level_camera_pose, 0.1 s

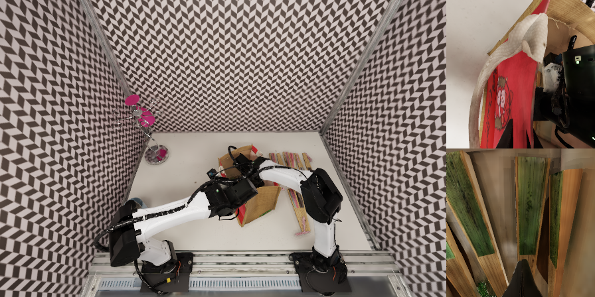R 124 827 424, 3 99 16, 93 -9 36, 0. L 25 679 351, 10 71 69, 74 -52 42, 12. Camera 872, -1 77 64, 100 1 0
R531707356503599516593491536000 L506670338510571569574448542012

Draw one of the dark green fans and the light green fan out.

R535709357514597519593481532000 L506670338510571569574448542000
